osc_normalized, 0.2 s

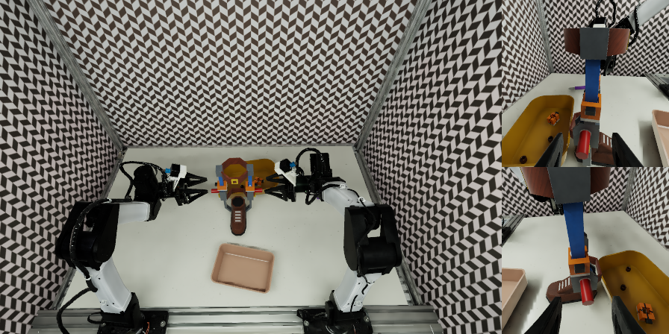R 379 -116 189, 16 96 -25, 99 -16 1, 45. L 375 107 197, 13 -99 -1, -99 -13 -1, 45. Camera -114 -56 892, 63 0 -77, -1 -100 -1

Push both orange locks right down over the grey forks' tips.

[-0.002, 0.001, 0.007, 0.000, -0.004, -0.004, 0.03, -0.006, -0.002, 0.001, 0.000, 0.002, 0.004, 0.02]
